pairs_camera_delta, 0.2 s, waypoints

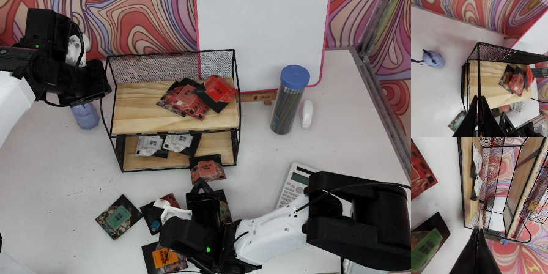R -9 108 785, -9 -63 77, -6 -77 -64, 1. L -214 -102 740, 29 1 96, 93 -26 -28, 4. Camera 790, -1 -57 -82

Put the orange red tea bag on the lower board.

R: position x=-12 y=-46 z=+31 rotation rx=+2.2 ry=-2.1 rz=-0.2 grip=-1 | L: position x=+0 y=+5 z=+0 rotation rx=-1.9 ry=+0.0 rz=+0.3 grip=-4
